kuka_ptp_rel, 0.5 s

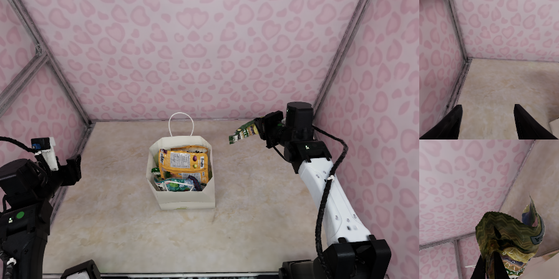R joints 4 79 77 -24 -20 78, 419 -218 328, 82 41 -41, -35 -22 -91, 10. L joints 21 47 50 -24 15 6, 299 373 302, 93 8 -35, 9 -100 0, 64. Camera -116 -66 880, 64 1 -77, -1 -100 -1

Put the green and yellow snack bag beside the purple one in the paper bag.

R: PTP_REL {A1 18.67, A2 3.01, A3 19.92, A4 -17.66, A5 26.49, A6 12.73}
R: GRIP(8.7)
L: GRIP(63.9)
